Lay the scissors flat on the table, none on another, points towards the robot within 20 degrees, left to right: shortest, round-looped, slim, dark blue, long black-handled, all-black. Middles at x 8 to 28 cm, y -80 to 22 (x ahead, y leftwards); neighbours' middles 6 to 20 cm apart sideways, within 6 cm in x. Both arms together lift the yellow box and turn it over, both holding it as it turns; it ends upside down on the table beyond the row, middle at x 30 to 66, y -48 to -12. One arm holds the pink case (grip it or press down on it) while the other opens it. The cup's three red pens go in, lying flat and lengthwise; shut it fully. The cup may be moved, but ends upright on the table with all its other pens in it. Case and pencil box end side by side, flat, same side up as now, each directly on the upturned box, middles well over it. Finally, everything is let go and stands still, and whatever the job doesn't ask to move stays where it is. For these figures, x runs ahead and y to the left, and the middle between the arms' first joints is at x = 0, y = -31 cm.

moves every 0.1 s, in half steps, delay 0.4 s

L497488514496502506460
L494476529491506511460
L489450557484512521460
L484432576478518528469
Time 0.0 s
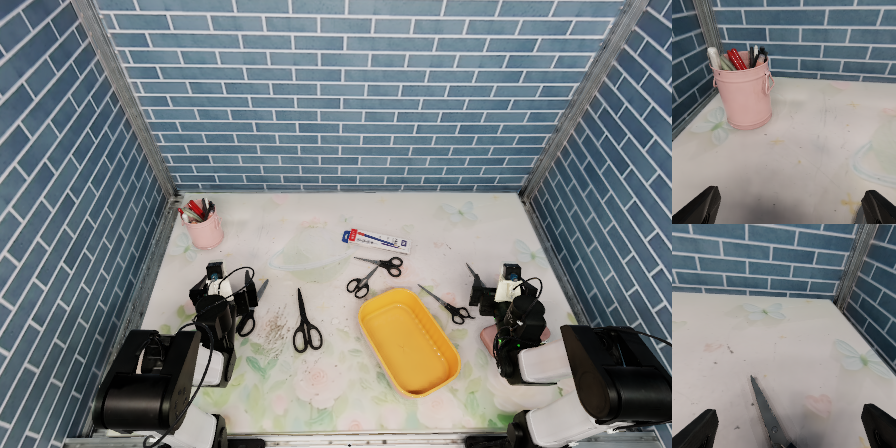C551 R608698372515523596598487487088 L442695372487521597599503513089

L487440583466524531477
L488462577454528530492
L492484571446532528500
L491498567444534525500
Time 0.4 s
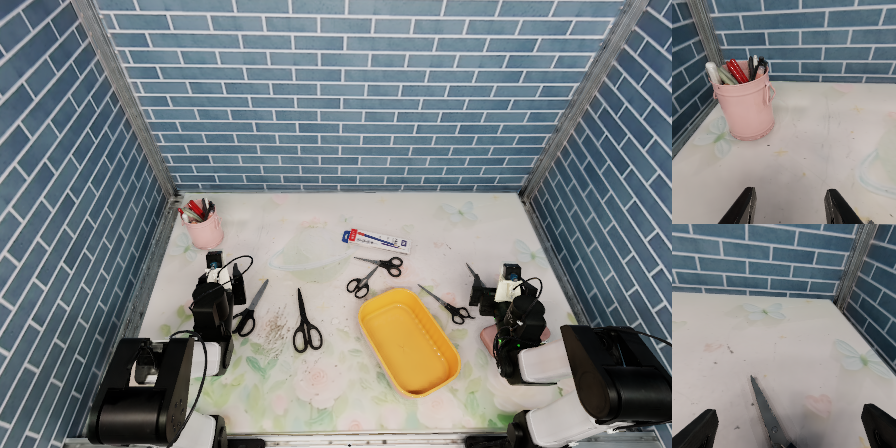C551 R608698372515523596598487487088 L440689378487523596599508511035

L493514563443536519500
L495518557445536514500
L494514553449536512500
L496510548453534510500
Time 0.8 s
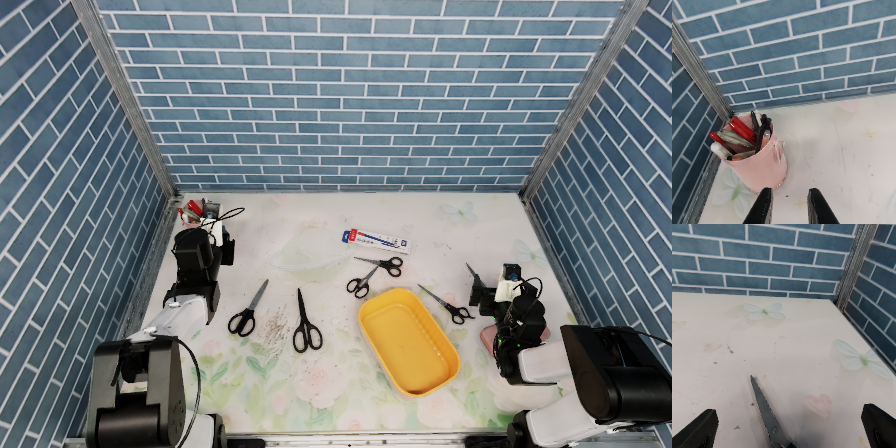C551 R608698372515523596598487487088 L437674395493532594597523500021

L495512543458532505500
L495516537460532503500
L492520531462530499500
L492518529466528497500
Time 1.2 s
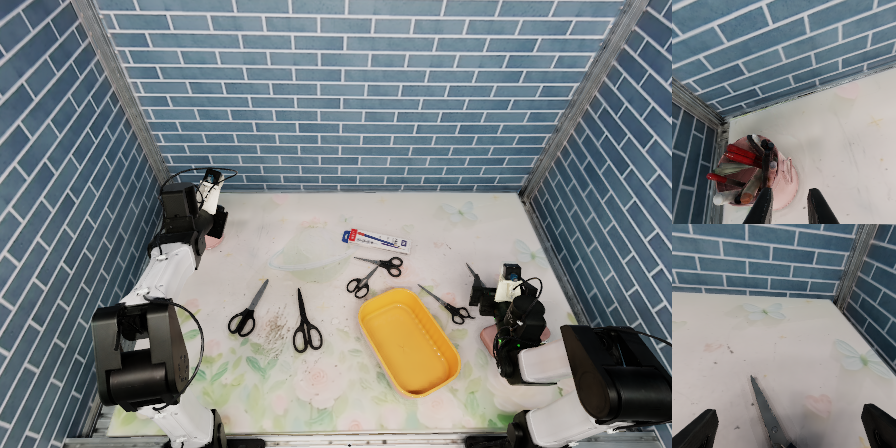C551 R608698372515523596598487487088 L433670410503553585593530478021

L492518523468524497500
L493518519469524494500
L488534503467522493500
L483548489465522491500
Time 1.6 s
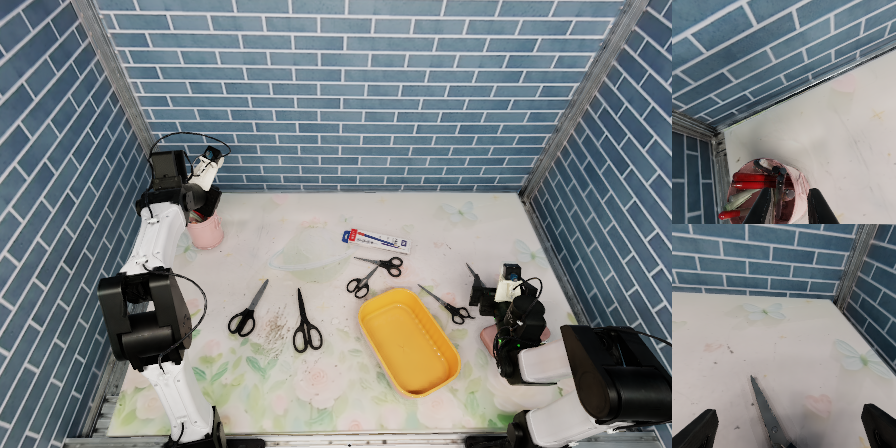C551 R608698372515523596598487487088 L431668419511563577589528464021

L487570463463522487500
L494576452463522487500
L506572445467522485500
L511552459475520486500
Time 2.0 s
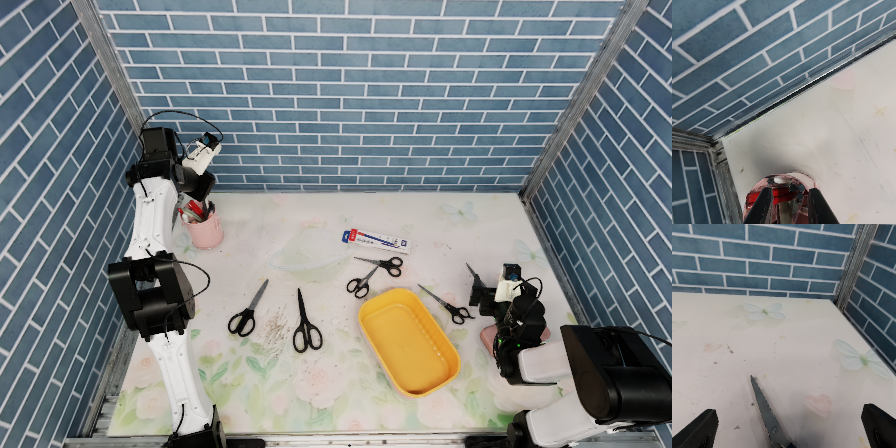C551 R608698372515523596598487487088 L427668427518571568585524452021

L512536469483518487500
L510528475485514489500
L508526477487512489500
L508524479487510489500
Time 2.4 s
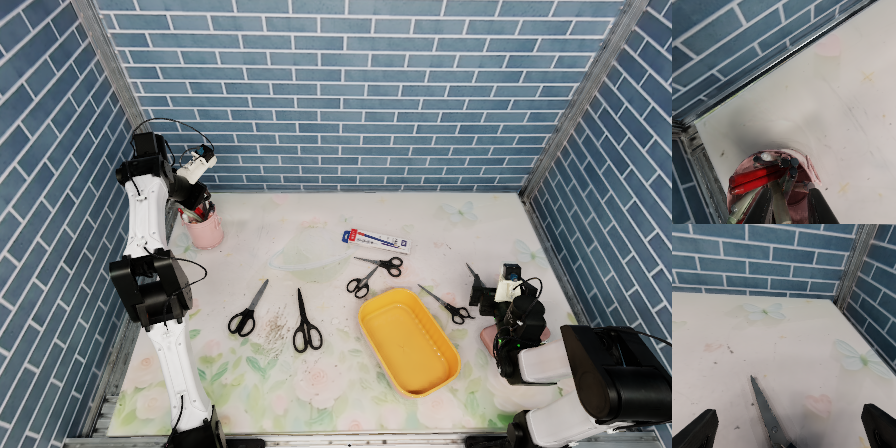C551 R608698372515523596598487487088 L424677422525579555582513444021

L506526479487510489500
L506526479489510489500
L506526479489510489500
L507522481489508489500
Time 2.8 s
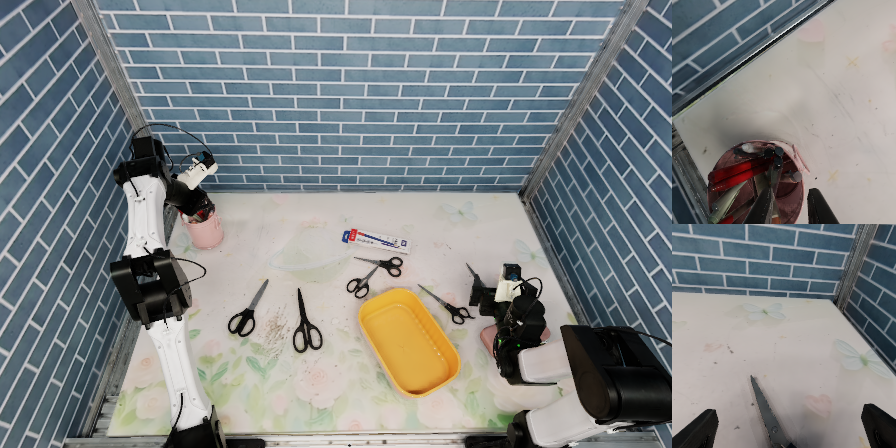C551 R608698372515523596598487487088 L424680419530582549579508439021

L507520485491506491500
L509516489493504491500
L509510489495504490500
L509510489495502490500
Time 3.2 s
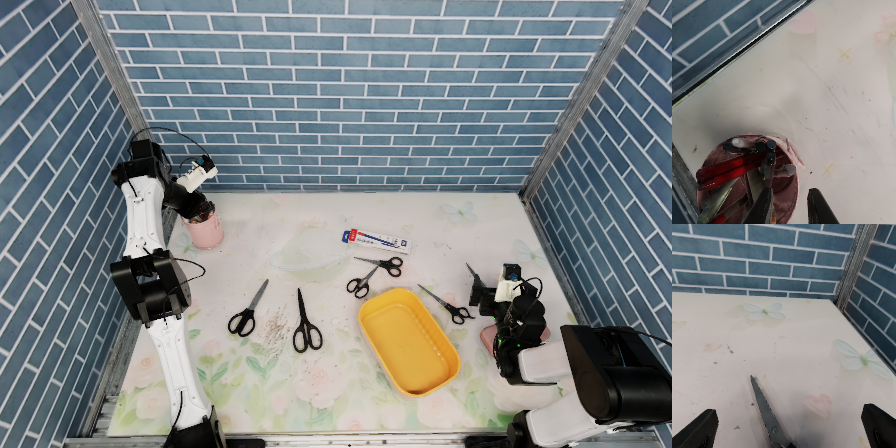C551 R608698372515523596598487487088 L424682418533583546577505436021

L507510491495502492500
L505508492496502494500
L504500496
hold
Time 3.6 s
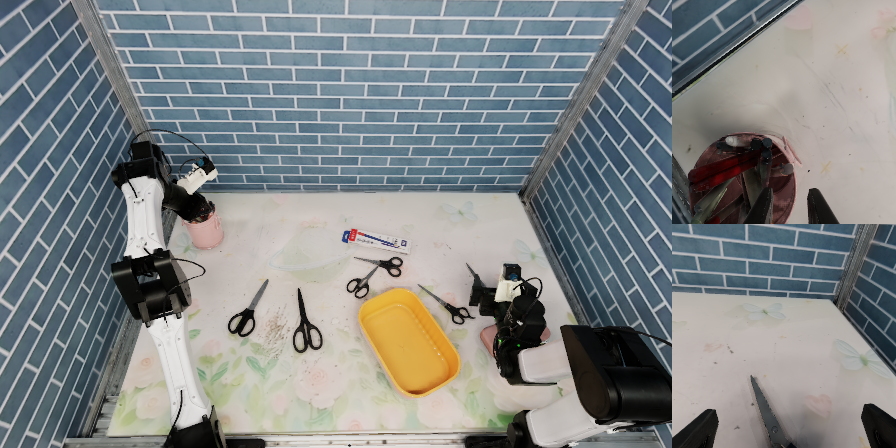C551 R608698372515523596598487487088 L424684417534583544576503436021

hold
hold
hold
hold
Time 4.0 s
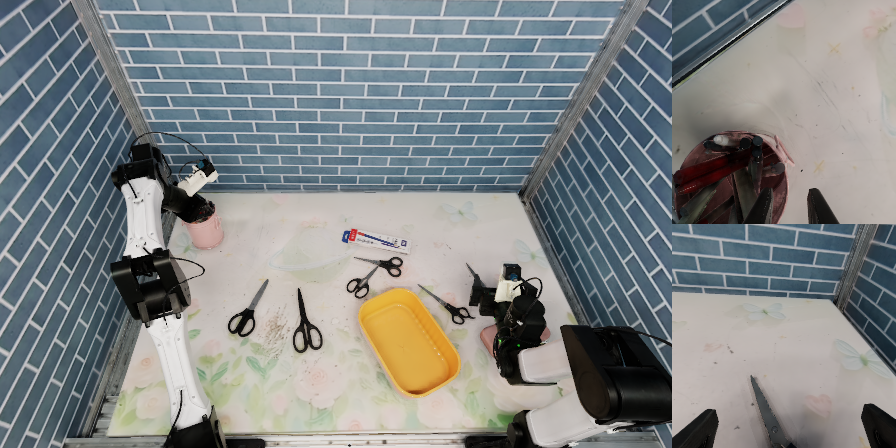C551 R608698372515523596598487487088 L425685416537583542576499435021

hold
hold
L494508500509500491500
L490510499521500482500
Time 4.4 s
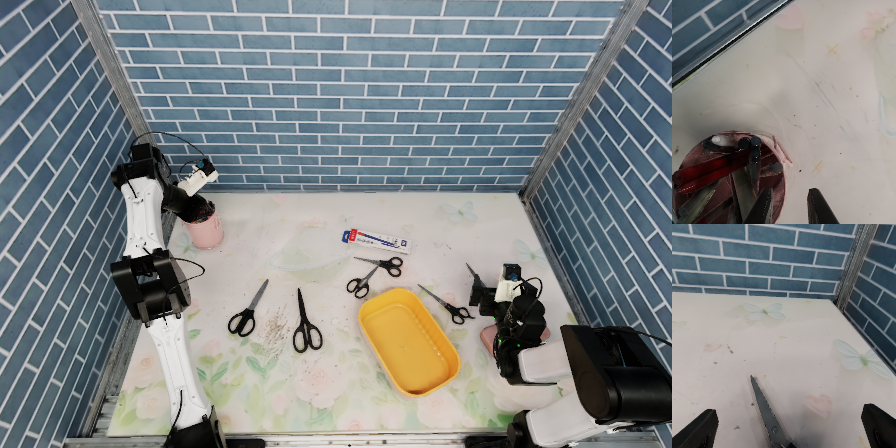C551 R608698372515523596598487487088 L425684416537583542576499435021

L490516499521500484500
L489486513528500494500
L498468522526500502500
L505466518520502502500
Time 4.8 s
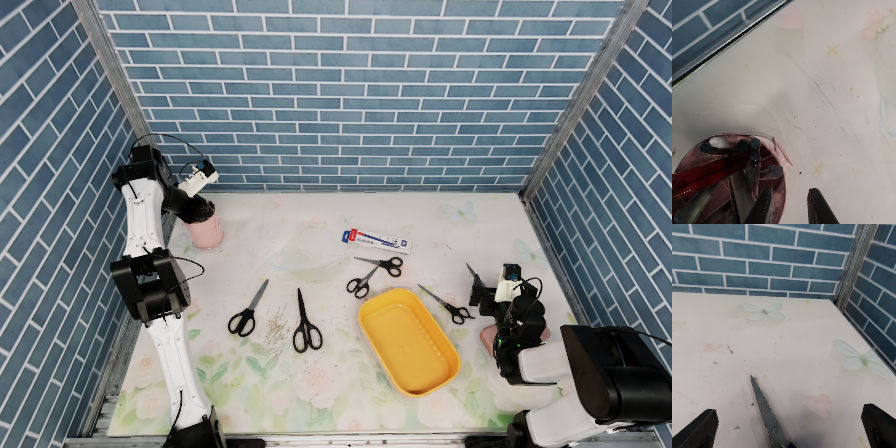C551 R608698372515523596598487487088 L425688415540582541576496435021

L507470511516500505500
L507476507514500505500
L506482506512500505500
L506488504508500503500
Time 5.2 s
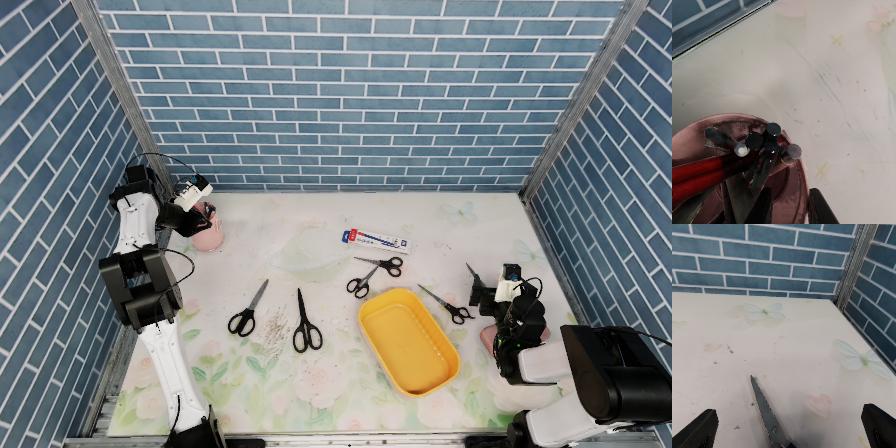C551 R608698372515523596598487487088 L422695414544578545576493436021

L506492504506500504500
L504496500
L504496498
L504494496
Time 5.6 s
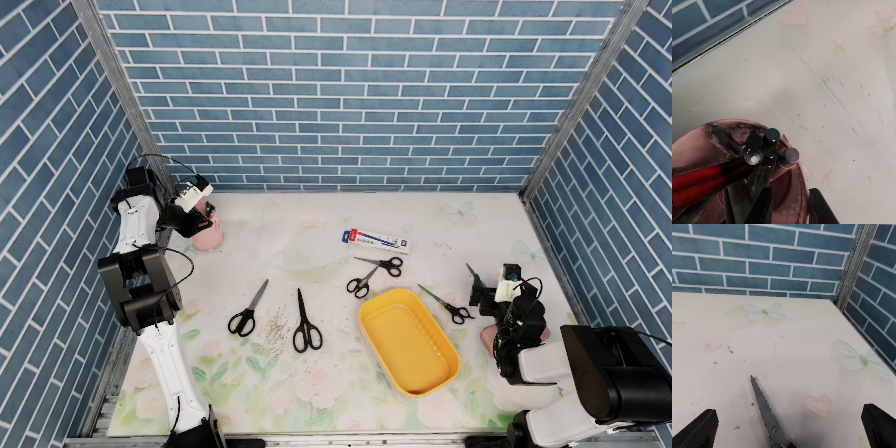C551 R608698372515523596598487487088 L423695415544576548576496435021

L504494494
L503494492
L503494492498498504494
L503494492498498504494
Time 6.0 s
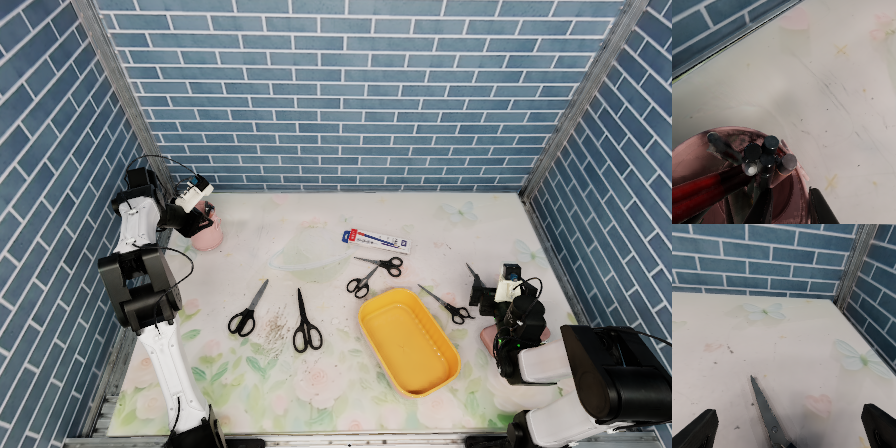C551 R608698372515523596598487487088 L423696416545574550576498435021

L504494494498498504490
L504494496498498504491
L504496496498498502493
L502496498500498502495
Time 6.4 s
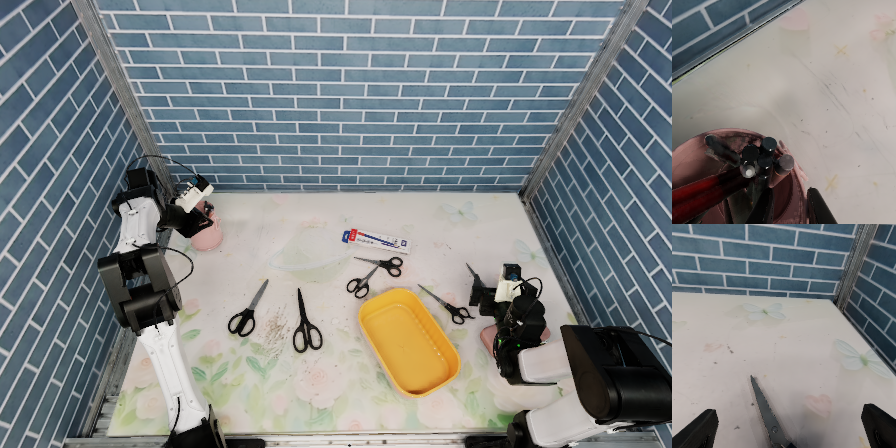C551 R608698372515523596598487487088 L423696416545574550576498435018

L502496500500500500495
L500496500500500500495
L500496502500500500504
L500496502
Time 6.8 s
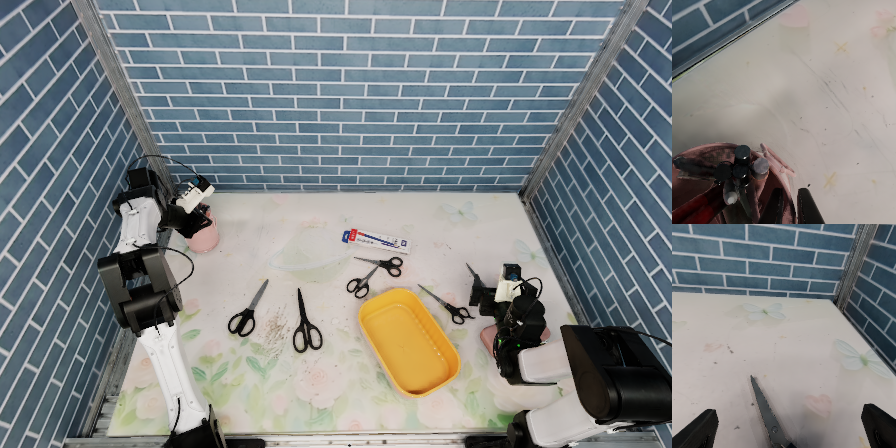C551 R608698372515523596598487487088 L423695416543575550576499435008

L500496502
L500496502
L500496502
L500496504
L500496504
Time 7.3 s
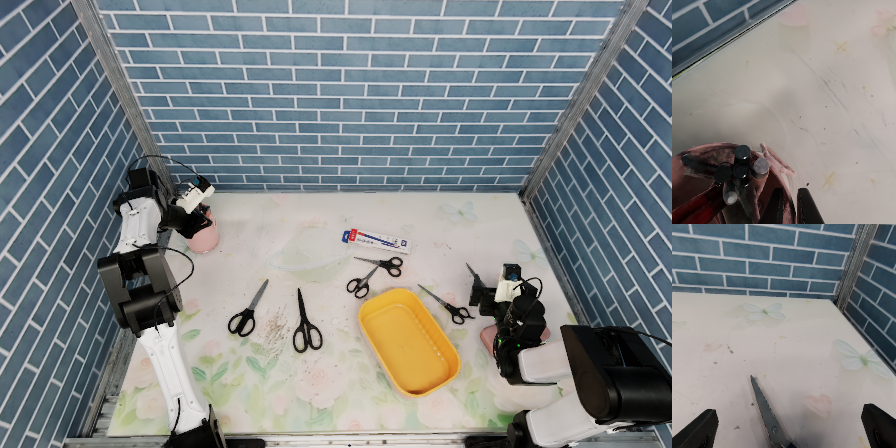C551 R608698372515523596598487487088 L423695415543576550576499435008

L500496506
L500496506
L498496506
L500496506
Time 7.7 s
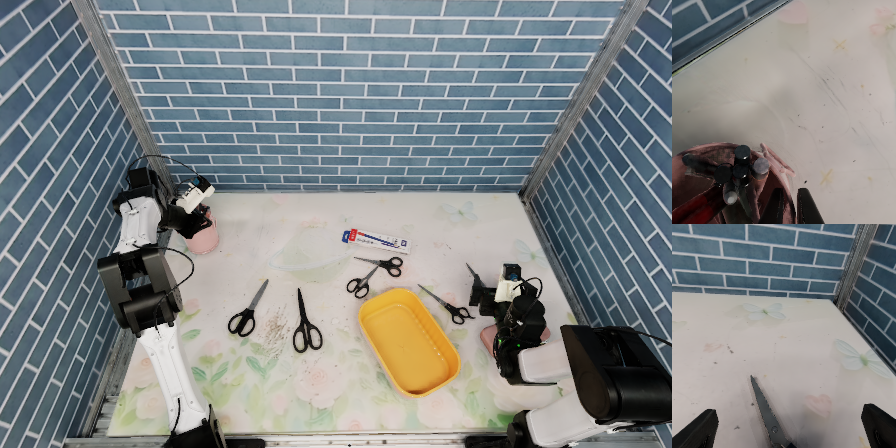C551 R608698372515523596598487487088 L423695415543576549577498436008

L500496506
L498496506
L498496506
L500496506
L500498506
L500498506
L500498506
L500498504
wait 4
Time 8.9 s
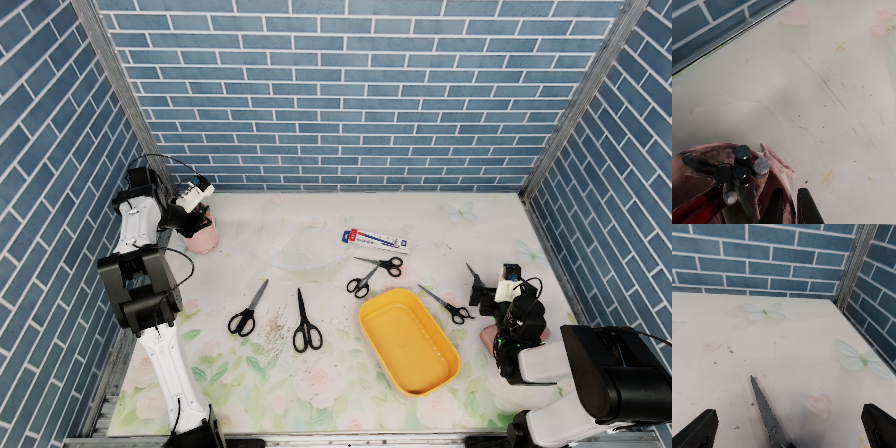C551 R608698372515523596598487487088 L423695415542576549577499436008

L502504500
L502504500
L502472500
L502438500
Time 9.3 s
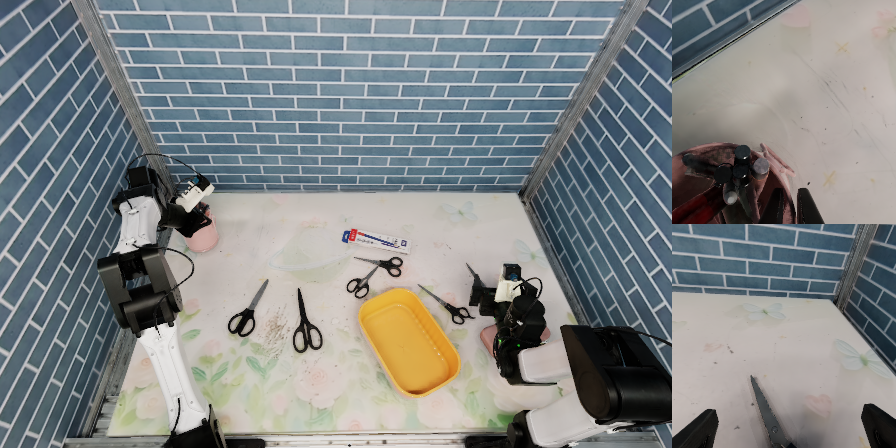C551 R608698372515523596598487487088 L423694416542576550577500436008

L504428494500494498500
L507434485500488498500
L513444467494476496500
L515426459494466498500
L516400453500458504500
L512386451509452507500
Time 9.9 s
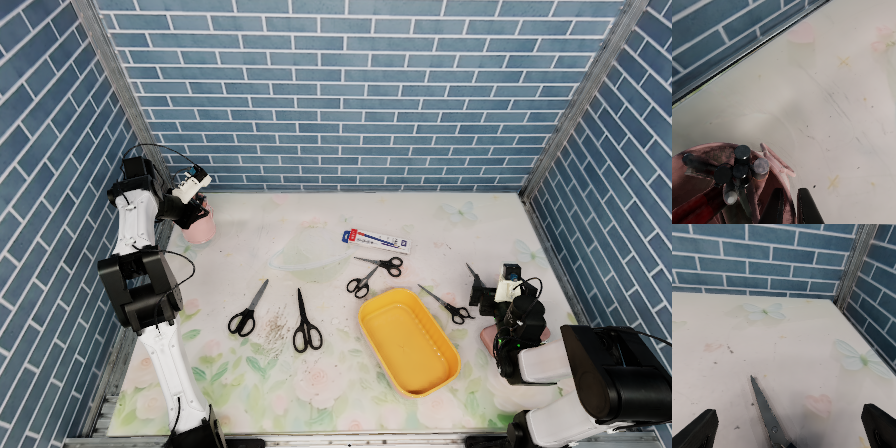C551 R608698372515523596598487487088 L422688418542574552578501437008

L513410441509448509500
L511440437509446509500
L507484439507442509500
L502512448505440510500
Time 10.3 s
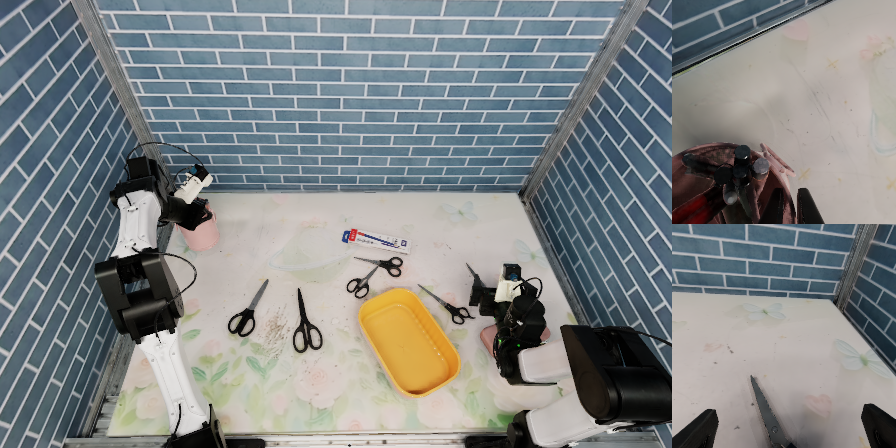C551 R608698372515523596598487487088 L428681410536577553586494449008

L491532463507438509500
L482532477511440511500
L473514494515452511500
L468502503517456513500
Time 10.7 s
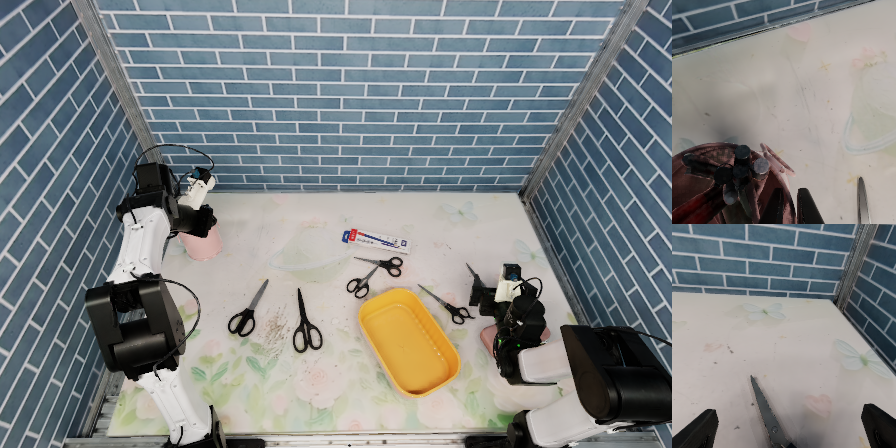C551 R608698372515523596598487487088 L433678399525578558594495466008

L467492509519460513500
L470486506517466513500
L474488504515474513500
L472488506515482513500
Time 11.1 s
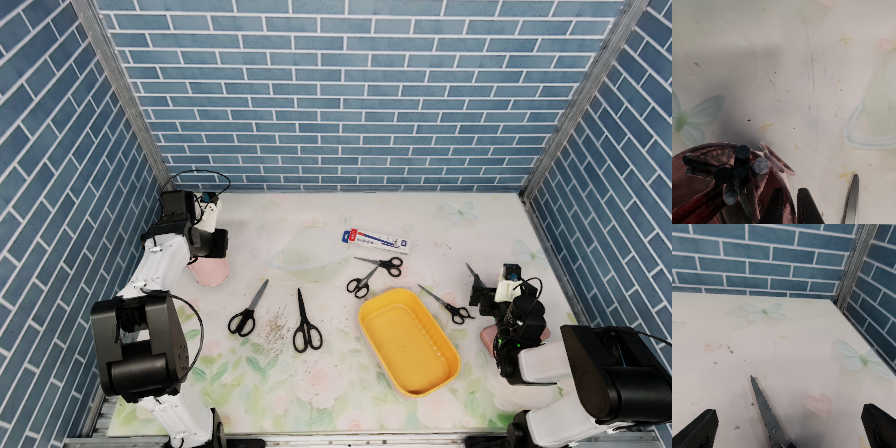C551 R608698372515523596598487487088 L436690392513581558599494487008

L472490504513486513500
L474490502511488511500
L474490504511488511500
L476488502511490511500
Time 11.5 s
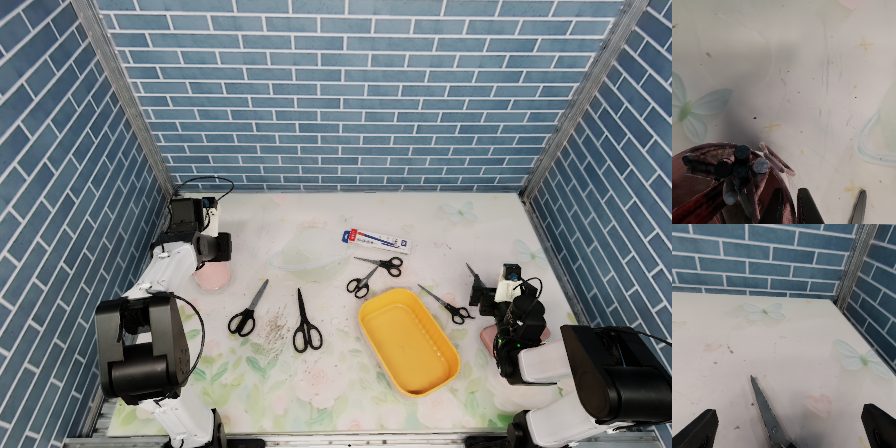C551 R608698372515523596598487487088 L436693392506579560600495497008

L476492502509490511500
L476496500507490511500
L476498498507490509500
L476498498505490510500
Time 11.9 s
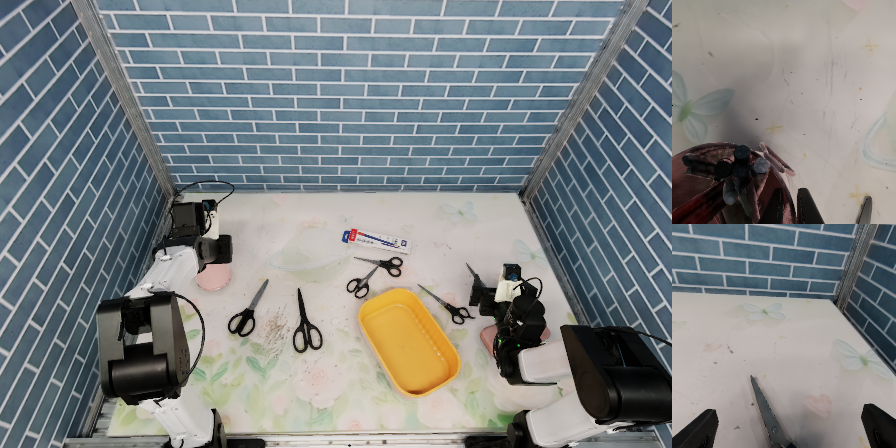C551 R608698372515523596598487487088 L436695393505578562600496498008

L478498496503490510500
L477496494503490510514
L477496494503490510513
L477498494503490510510
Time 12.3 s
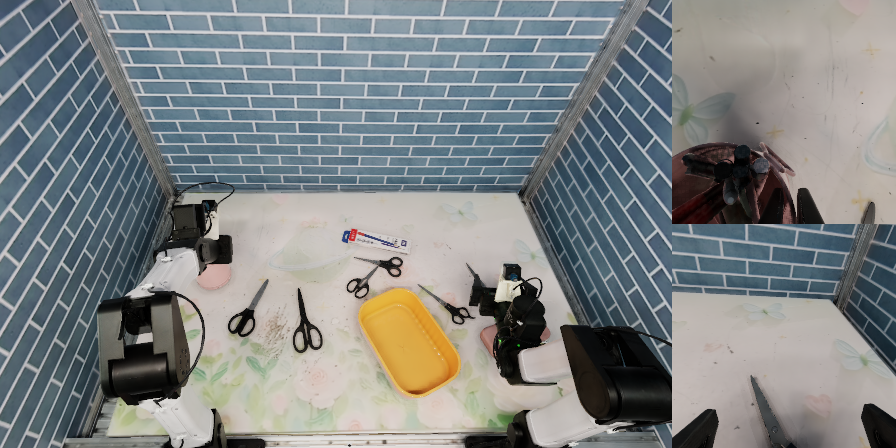C551 R608698372515523596598487487088 L436695393504577564600496498008

L479502488499490508500
L481504485497492508500
L487502487496494504500
L491502491498496502500
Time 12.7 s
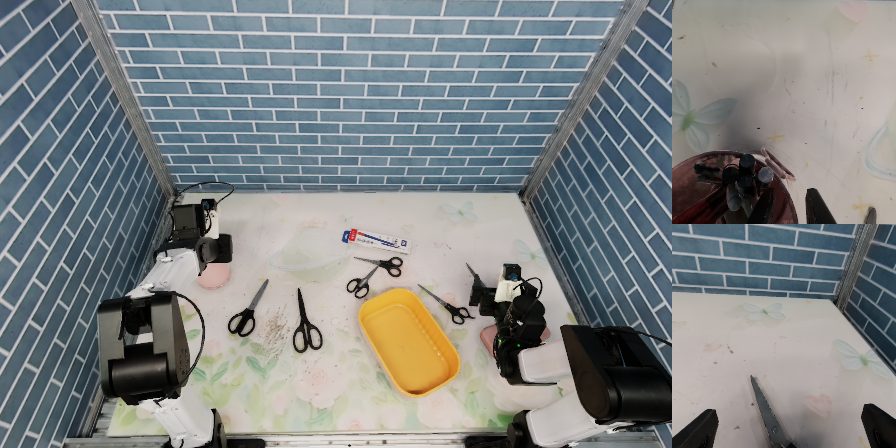C551 R608698372515523596598487487088 L435694394503575566600497498019

L495504492
L498504494
L500504496
L500504498
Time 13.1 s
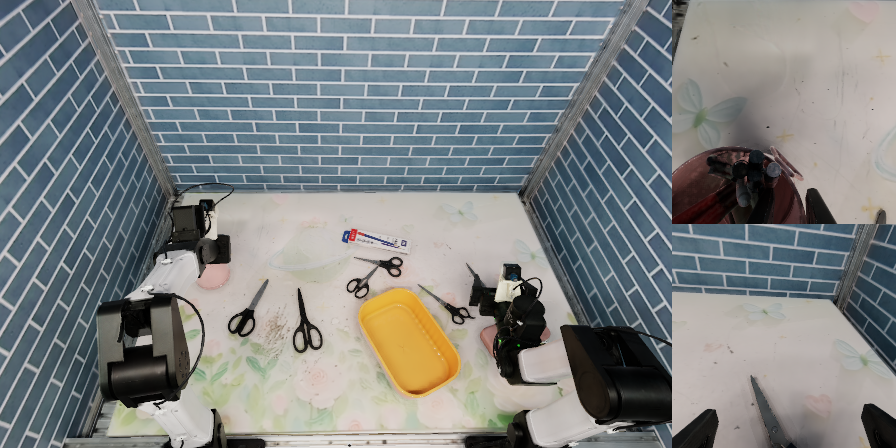C551 R608698372515523596598487487088 L433694393499575566600500501019

L502504498
L502504498
L502504498
hold
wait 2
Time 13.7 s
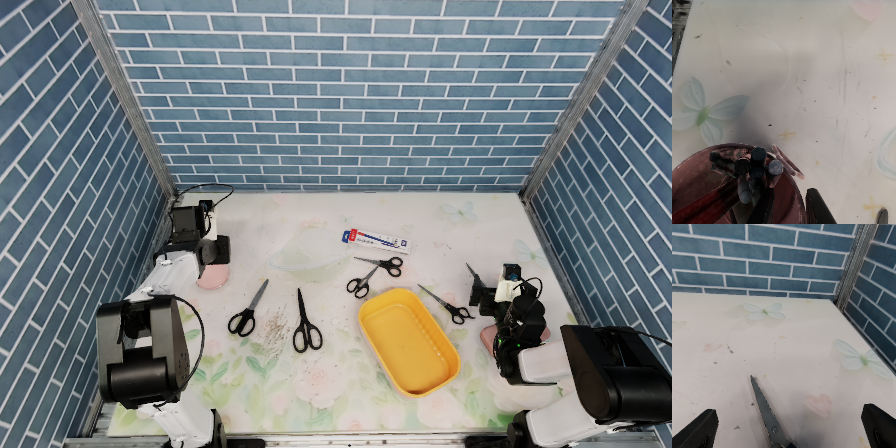C551 R608698372515523596598487487088 L433694393499575566600500502019

hold
L500476500
L500452500
L500426502
L499400508
L520412502500500502540
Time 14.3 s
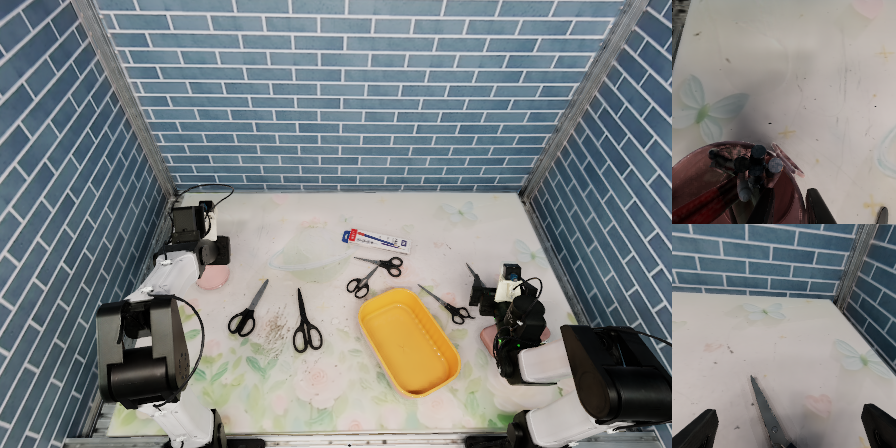C551 R608698372515523596598487487088 L433695393499576565600500502019

L546438492492500501540
L569464482482500499540
L585474479478500500520
L585474479478498500511
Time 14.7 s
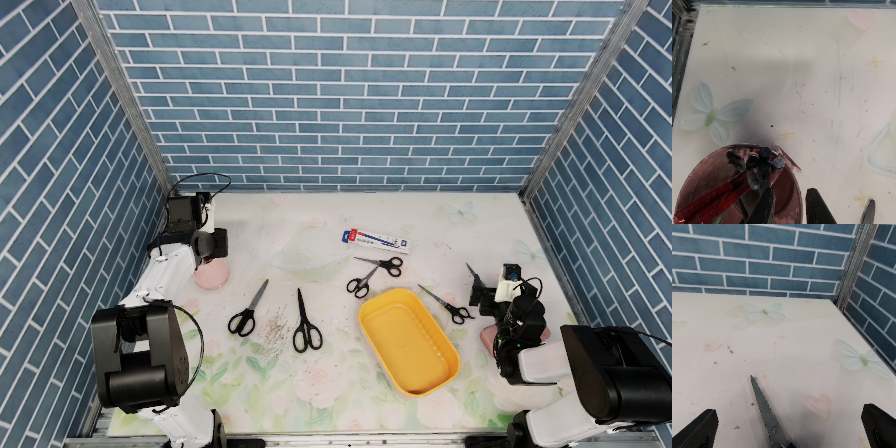C551 R608698372515523596598487487088 L433685393499576565600500502028

L551486484484496499500
L549502484480494500500
L557512481476494502500
L575508484476496502500
